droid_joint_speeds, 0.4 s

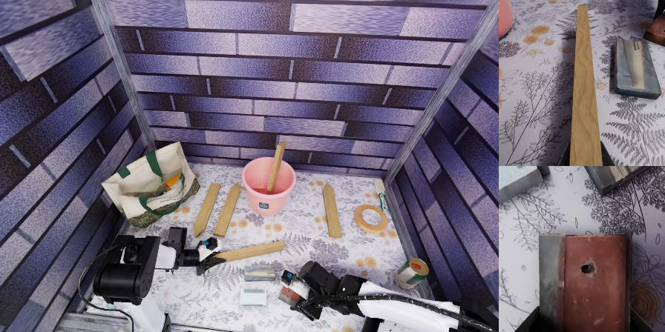R joints 53 62 23 -28 -3 -7, 124 -124 18, 20 34 -92, 87 -50 0, 62. L joints -3 99 27 8 62 59, 258 145 26, 18 -88 -43, -98 -20 0, 18. Camera -115 51 885, 70 -1 -71, -1 -100 1

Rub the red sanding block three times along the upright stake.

[0.00, -0.12, 0.23, -0.44, 0.01, 0.00, 0.55, 0.00, 0.00, 0.00, 0.00, 0.00, 0.00, 1.00]
